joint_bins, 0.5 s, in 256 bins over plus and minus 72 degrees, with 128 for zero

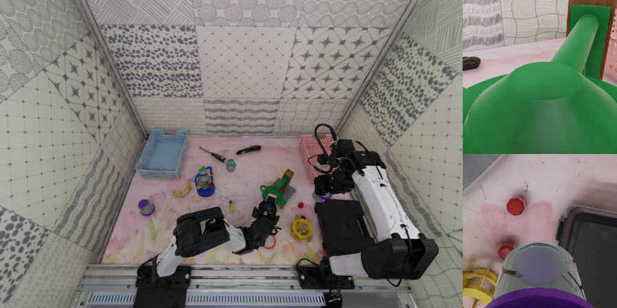R joints 0 81 84 -83 1 -9, 260 -307 211, 15 -1 -99, 15 -99 3, 63. L joints -73 120 52 62 -51 -3, 265 -110 119, 92 -37 -9, -37 -93 -1, 24. Camera -112 59 886, 63 0 -77, 1 -100 1

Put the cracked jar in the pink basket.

120 145 143 134 128 129 154 128 130 128 130 129 128 49
